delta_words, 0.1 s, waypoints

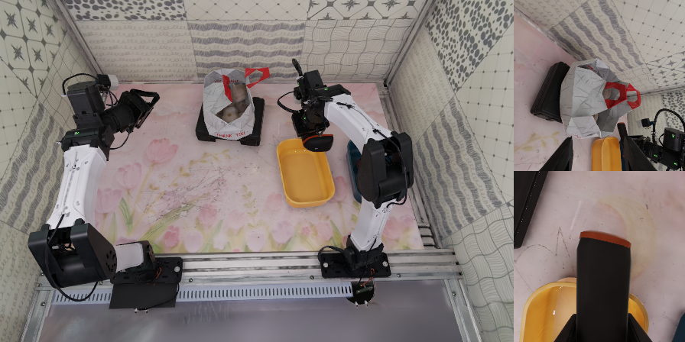R 165 796 601, -7 94 32, 96 -3 29, 40. L -275 625 561, 46 38 80, 57 -82 6, 44. Camera 925, 1 87 49, 100 -1 0

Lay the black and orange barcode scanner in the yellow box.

R right 3 down 8 near 86 tipaway 2 cw 22 tipright 2 close 40 L right 0 cw 1 open 1
